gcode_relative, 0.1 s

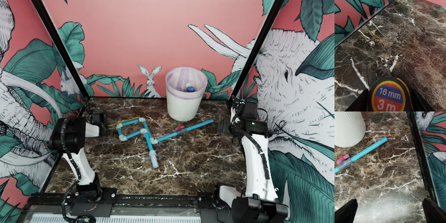R 263 -340 264, 55 -8 -83, -14 -99 0, 92. L 407 427 32, 59 48 -65, 62 -78 -1, 59. Camera -175 -42 882, 65 1 -76, 4 -100 2

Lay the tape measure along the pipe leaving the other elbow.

T1 G91 G1 X0.0 Y0.0 Z0.0 A0.0 B0.0 C0.0 S92.6
T2 G91 G1 X0.0 Y0.0 Z0.0 A0.0 B0.0 C0.0 S84.6
